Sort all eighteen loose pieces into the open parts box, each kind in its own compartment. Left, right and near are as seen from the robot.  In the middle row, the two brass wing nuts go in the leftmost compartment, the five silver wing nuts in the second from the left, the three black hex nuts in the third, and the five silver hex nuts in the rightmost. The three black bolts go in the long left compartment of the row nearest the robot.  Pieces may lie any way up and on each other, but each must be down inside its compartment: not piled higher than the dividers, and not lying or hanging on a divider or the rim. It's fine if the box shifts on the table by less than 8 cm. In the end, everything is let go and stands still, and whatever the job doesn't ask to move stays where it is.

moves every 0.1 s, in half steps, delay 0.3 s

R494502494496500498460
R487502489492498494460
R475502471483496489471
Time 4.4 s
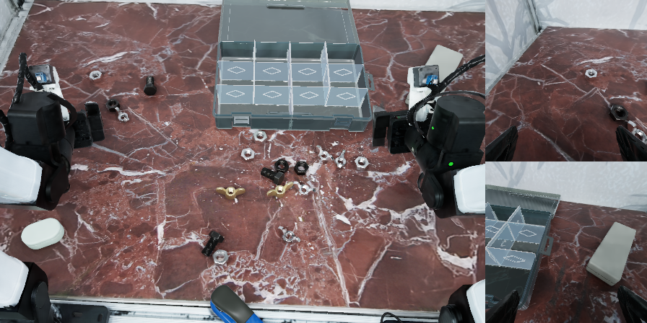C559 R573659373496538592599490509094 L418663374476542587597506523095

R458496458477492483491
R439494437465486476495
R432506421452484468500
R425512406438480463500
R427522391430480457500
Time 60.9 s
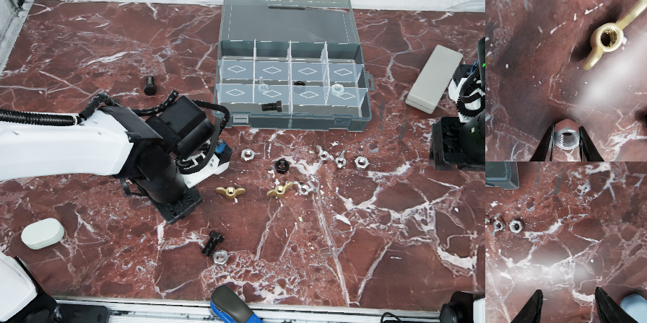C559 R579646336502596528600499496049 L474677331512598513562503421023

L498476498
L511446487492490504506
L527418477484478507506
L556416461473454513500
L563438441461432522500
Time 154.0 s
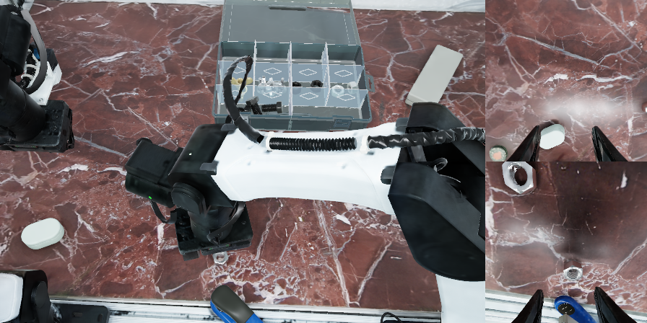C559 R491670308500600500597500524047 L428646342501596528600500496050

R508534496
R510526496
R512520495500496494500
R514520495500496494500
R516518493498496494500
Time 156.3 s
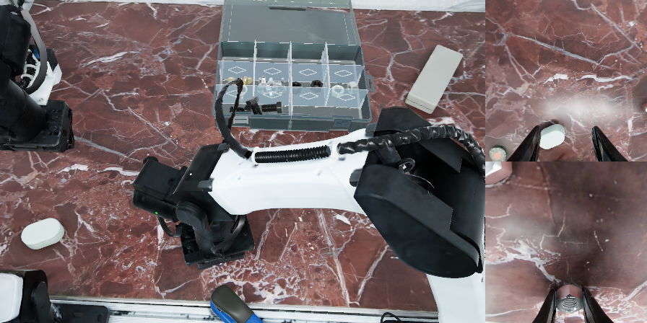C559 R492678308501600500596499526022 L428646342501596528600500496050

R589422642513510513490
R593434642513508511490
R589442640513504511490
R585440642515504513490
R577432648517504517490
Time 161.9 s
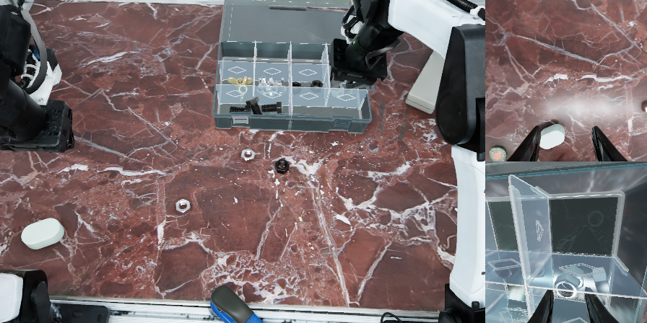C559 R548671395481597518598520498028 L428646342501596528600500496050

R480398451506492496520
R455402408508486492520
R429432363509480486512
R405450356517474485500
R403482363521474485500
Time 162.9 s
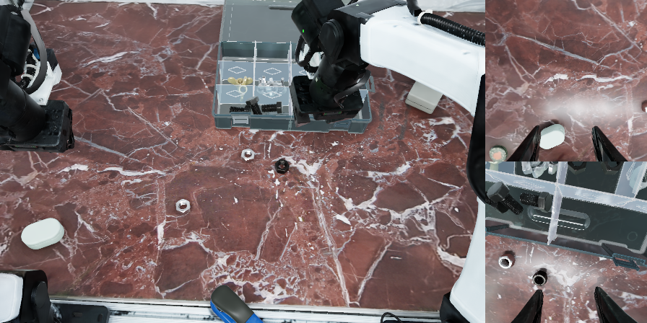C559 R527660357491598517597505522048 L428646342501596528600500496050

R478536499520502503500
R487528519518504505500
R489530529514504505500
R491540524510504504500
R497542518506502502500
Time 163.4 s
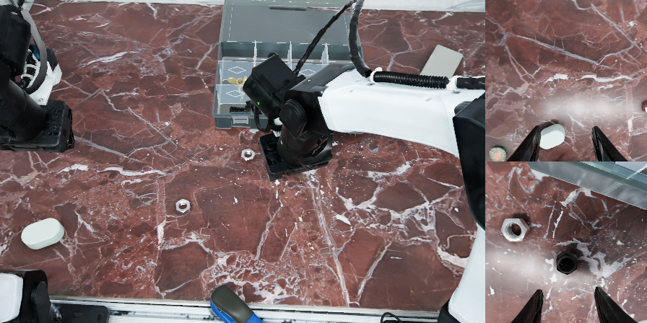C559 R520671348495597523596498528048 L428646342501596528600500496050

R499536512506502502500
R498520510506502502500
R500512508506502502500
R502508506
R504508504
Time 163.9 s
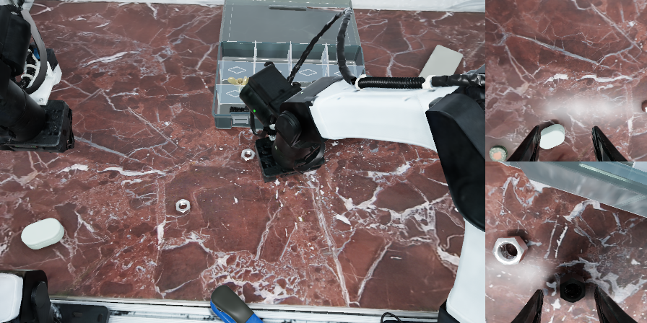C559 R518677350494596526596499527048 L428646342501596528600500496050

R506508502
R506508500
R506506500
R504502502
hold
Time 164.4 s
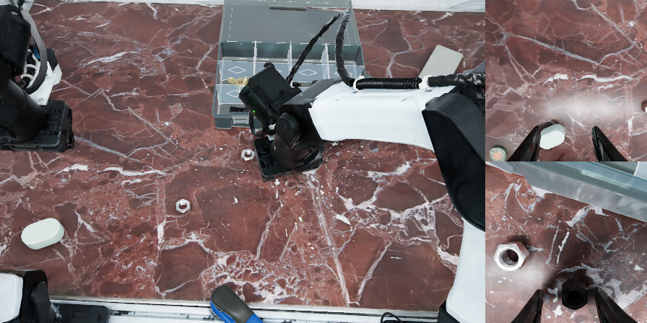C559 R518678351494596527596499527048 L428646342501596528600500496050

hold
R502500502502500500463
R502502502502500500463
R504502500500500500481
R504500498498500498490
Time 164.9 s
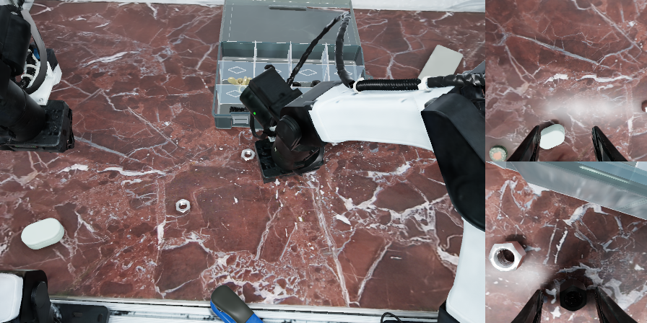C559 R518678351493596528596499527032 L428646342501596528600500496050

R504500498498500498490
R504500498498500498490
R506490494
R506478490
R510444500498502500490
R512410507
R521380553500510504490
R523360597502516510490
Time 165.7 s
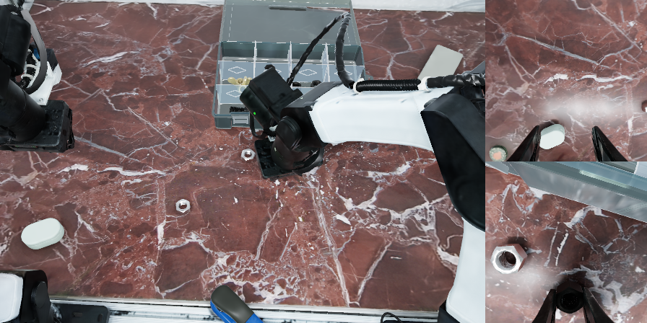C559 R518678351494596527596499526023 L428646342501596528600500496050

R534382628501522514490
R544420632493522512490
R544476620484518509490
R539502610480516509490
R526512591484510509490
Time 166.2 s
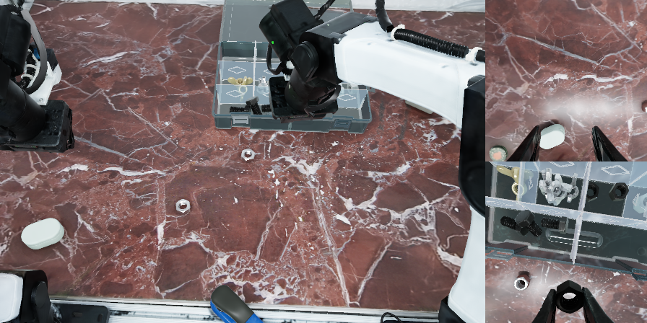C559 R525655374493594535599504510023 L428646342501596528600500496050

R518510577488508511490
R506518542490502508490
R497526518492498508490
R490532498492496506490
R486534497496494506490
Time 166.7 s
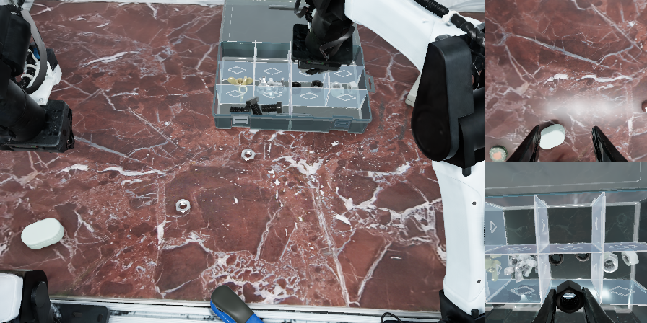C559 R534659397495595530600507495023 L428646342501596528600500496050

R486542499498494506490
R486546501498494506490
R484534505502494508490
R484524509502494508490
R484512509502496508490
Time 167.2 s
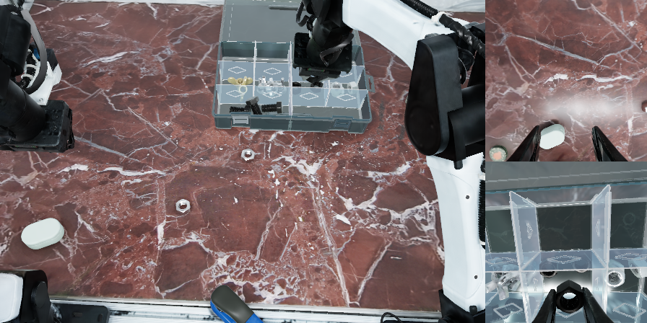C559 R534668395495597525600506495023 L428646342501596528600500496050

R484504507502496506490
R486504503500496506490
R488502501500496506490
R488502501500494506490
R488500501500494506490
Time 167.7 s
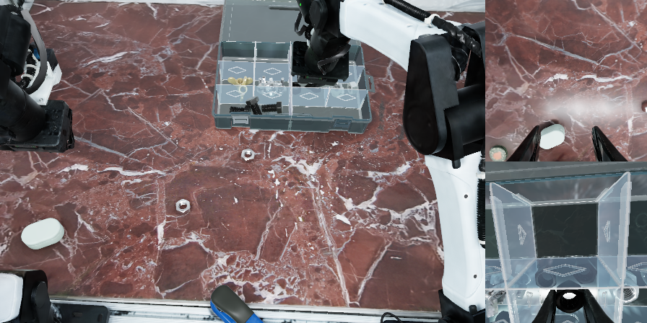C559 R534671396494596527600507495023 L428646342501596528600500496050

R488498501498496506490
R490498498498496504490
R492498498
R494498498
R494498500
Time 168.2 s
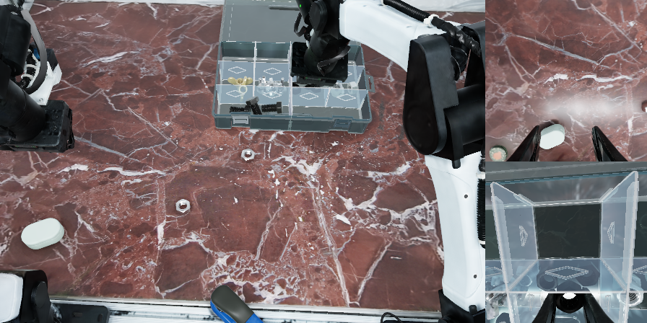C559 R533672396493596527600509495023 L428646342501596528600500496050

R496498500
hold
hold
hold
hold
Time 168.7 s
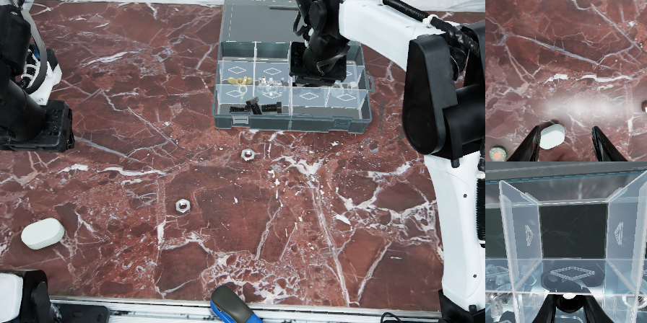C559 R532672396491596526599510497023 L428646342501596528600500496050

hold
hold
R502498500502500500514
R500498502502500500506
R502498500
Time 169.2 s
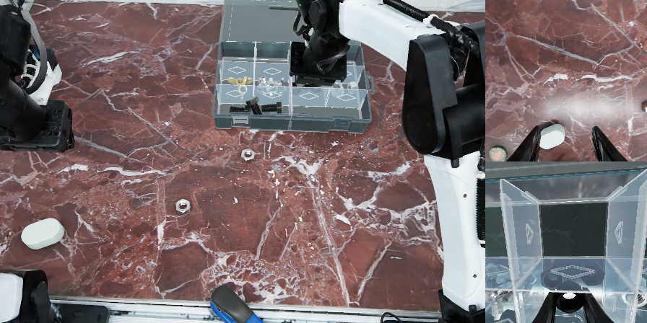C559 R532671396491596526599510497023 L428646342501596528600500496050

R502500500
hold
hold
hold
R502486498
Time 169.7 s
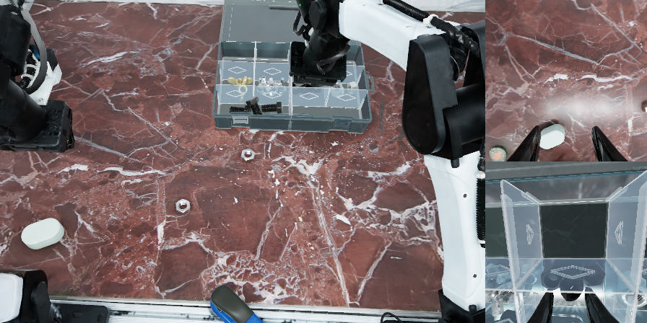C559 R532672396491596526599510497029 L428646342501596528600500496050

R502474496
R504436490
R505400486
R480374455500504496520
R452358428504508496520
R425392390504514492511
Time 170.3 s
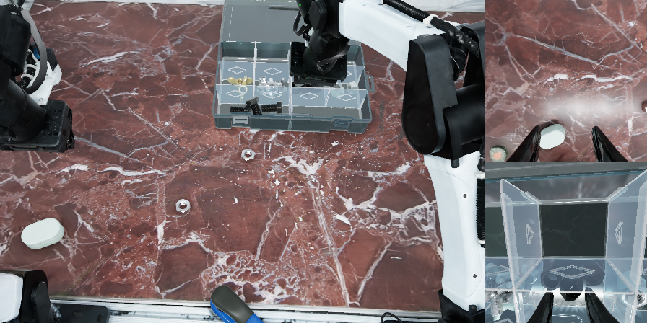C559 R533670395492597524600509497029 L428646342501596528600500496050

R403434367504520492500
R405492356499526488500
R417526364499532488500
R433546389503534488500
R442548409510534492500
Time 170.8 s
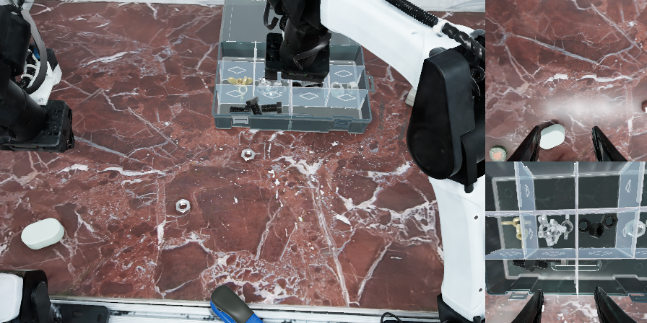C559 R516654375496596526600505496048 L428646342501596528600500496050

R457542446514530497500
R469546471514526501500
R486542499512522501500
R497542516510518502500
R503546522508512500500
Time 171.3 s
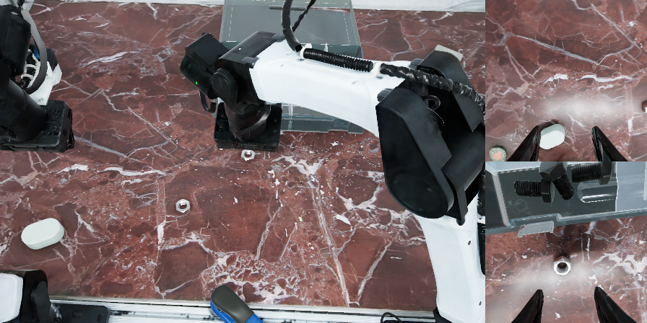C559 R503667353506597524599497487048 L428646342501596528600500496050

R507554522504508498500
R509550520504508496500
R509542520504506496500
R509528516504506498500
R509520512502506498500
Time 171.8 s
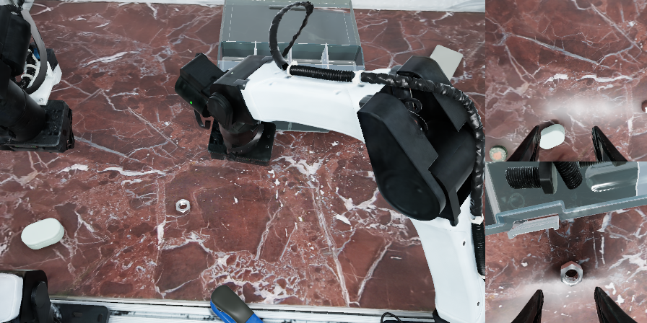C559 R502674355506596527598499482048 L428646342501596528600500496050

R510516510502506496500
R510514508502504496500
R510514506500504494500
R512514505500504494500
R510512504500504494500
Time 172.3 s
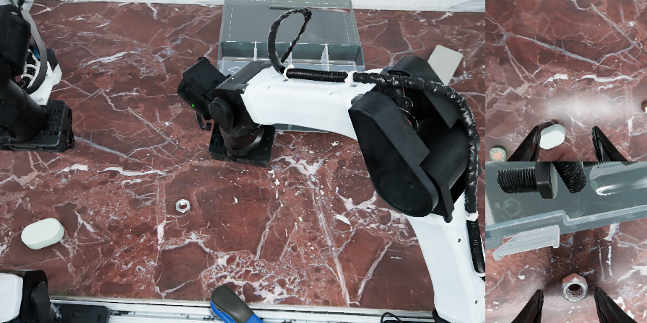C559 R501676357505596528598501481048 L428646342501596528600500496050

R508504504
R506502502
R506502502
R504502502
R504502500
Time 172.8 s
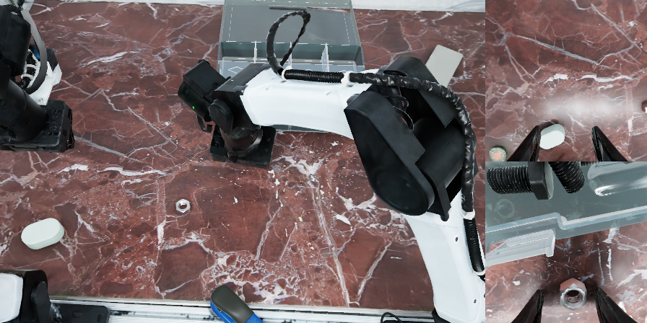C559 R502678357506596528598499480048 L428646342501596528600500496050

hold
hold
hold
R502502500500500500464
R500502500500500500464
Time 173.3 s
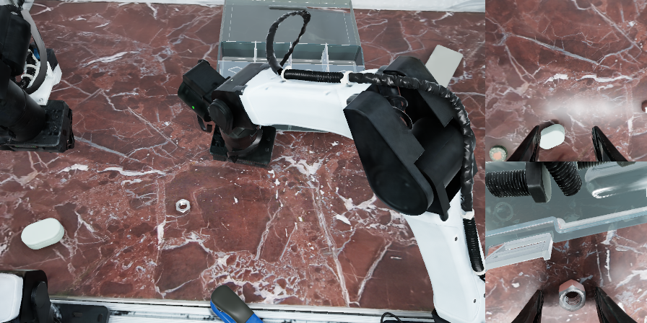C559 R502678357507596529598499479048 L428646342501596528600500496050

R502502498498500500480
R500502496498500500490
R500502496498500500490
R500502496498500500490
R500490492
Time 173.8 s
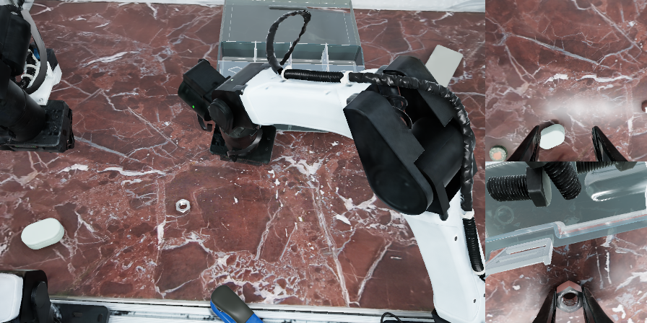C559 R502678358507595529598499479022 L428646342501596528600500496050

R497476488
R512438497498498500490
R523400511498496502490
R552370548500492508490
R580350576503486512490
R607360597503480516490
R617384600501474514490
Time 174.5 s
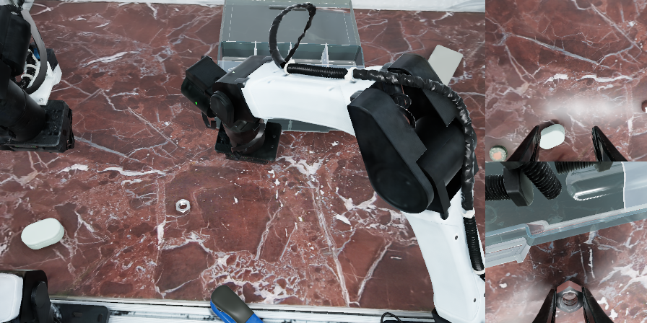C559 R508673359512596525597494477022 L428646342501596528600500496050

R617422598499468514490
R611444597499464514490
R594470590499462514490
R580496584499462512490
R549518560498466510490
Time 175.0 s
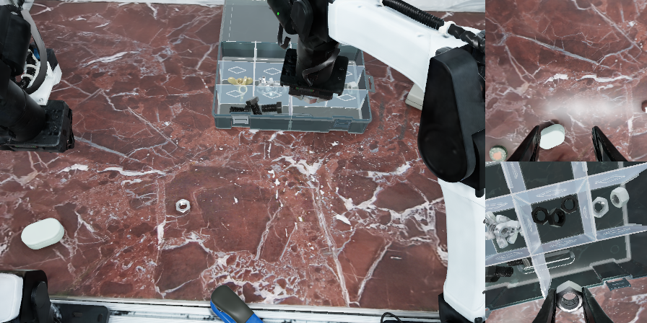C559 R537656381506597523598498479022 L428646342501596528600500496050

R524524545500470510490
R497520528504476510490
R477516525511480512490
R469516524515484511490
R471526517512488509490
